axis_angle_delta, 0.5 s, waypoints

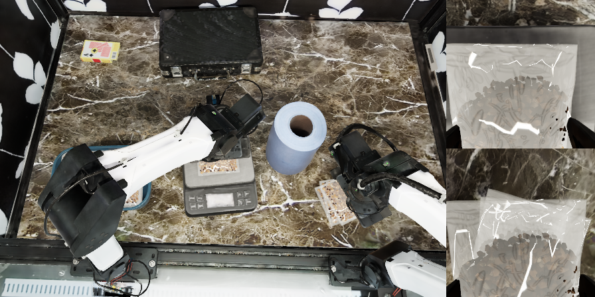R 169 -264 68, 10 -24 -97, -89 -45 2, 93. L 275 71 74, 25 4 -97, 14 -99 0, 94. Camera -1 53 821, 35 0 -94, 3 -100 1

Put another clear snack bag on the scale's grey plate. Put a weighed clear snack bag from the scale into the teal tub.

right position: 0.4 0.2 -0.2; rotation: 0.22 -0.58 0.78 1.4; gripper: 9.5
left position: -0.2 0.5 -0.7; rotation: -0.36 0.29 -0.89 0.5; gripper: 9.5
